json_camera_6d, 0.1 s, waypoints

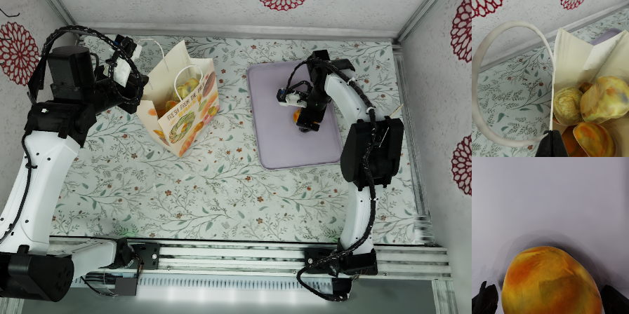R 234 -130 934, -1 32 95, 34 -89 30, 92. L -219 -181 679, 42 -47 78, 84 53 -13, 2. Camera 874, 1 -29 -96
{"right": {"position": [0.234, -0.130, 0.934], "rotation": [-0.939, -0.329, 0.099, 0.344, -0.889, 0.302], "gripper": 0.092}, "left": {"position": [-0.219, -0.181, 0.679], "rotation": [0.351, -0.707, -0.614, 0.838, 0.530, -0.132], "gripper": 0.002}}

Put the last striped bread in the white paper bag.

{"right": {"position": [0.232, -0.134, 0.934], "rotation": [-0.938, -0.333, 0.090, 0.345, -0.893, 0.288], "gripper": 0.092}, "left": {"position": [-0.218, -0.180, 0.680], "rotation": [0.354, -0.706, -0.614, 0.837, 0.532, -0.129], "gripper": 0.000}}
